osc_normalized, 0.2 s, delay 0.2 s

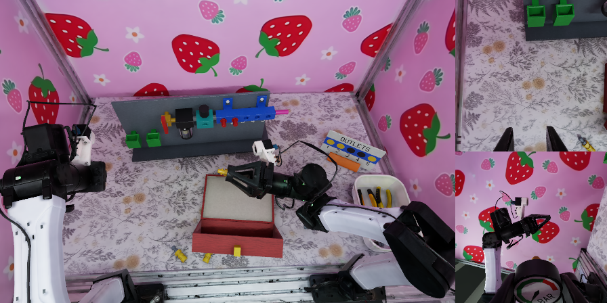R 240 6 263, 21 97 16, 14 13 -98, 41. L 252 343 261, 49 0 -87, -1 -100 -1, 29. Camera -90 42 874, 55 -4 -84, -5 -100 1

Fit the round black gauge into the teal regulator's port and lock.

[0.098, 0.030, -0.021, -0.227, -0.185, -0.104, 1.00, -0.003, -0.003, 0.004, 0.006, -0.007, 0.009, 0.36]
